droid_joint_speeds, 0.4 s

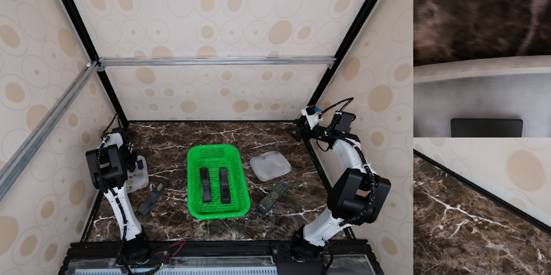R joints -22 97 81 -23 -57 -35, 455 -339 274, 71 62 -34, 66 -75 0, 75. L joints 20 129 98 -59 0 7, 402 452 15, 0 0 -100, 22 -98 0, 27. Camera -129 65 881, 65 -1 -76, -1 -100 1

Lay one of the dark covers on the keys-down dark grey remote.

[0.00, 0.00, 0.00, 0.00, 0.00, 0.00, 0.20, 0.00, -0.04, 0.11, -0.17, -0.01, 0.00, 0.76]
